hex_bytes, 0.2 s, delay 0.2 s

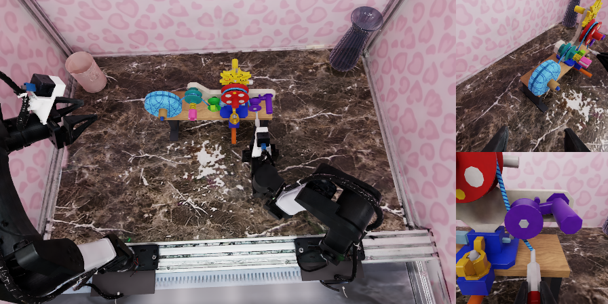R 89 741 341, -2 3 100, 100 -2 3, 12. L -327 551 302, 64 46 61, 70 -1 -72, 50. Camera 879, 0 94 34, 100 0 0

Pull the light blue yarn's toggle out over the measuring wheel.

7FF81C7FA7F3803803FFF800800800800800800741
